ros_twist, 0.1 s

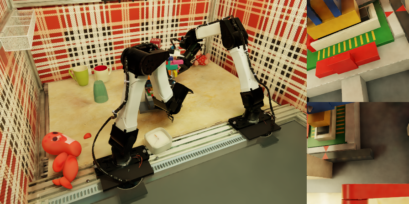R 399 -124 101, -11 69 -72, 95 -15 -29, 17. L 267 28 35, 90 -7 -44, -26 -88 -39, 23. Camera -517 394 640, 75 -32 -58, -39 -92 0

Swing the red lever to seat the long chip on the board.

right_twist: {linear: {x: 0.022, y: -0.003, z: 0.012}, angular: {x: -0.06, y: -0.33, z: 0.00}}
right_gripper: {position: 0.003}
left_twist: {linear: {x: 0.000, y: 0.000, z: 0.000}, angular: {x: 0.00, y: 0.00, z: 0.00}}
left_gripper: {position: 0.020}
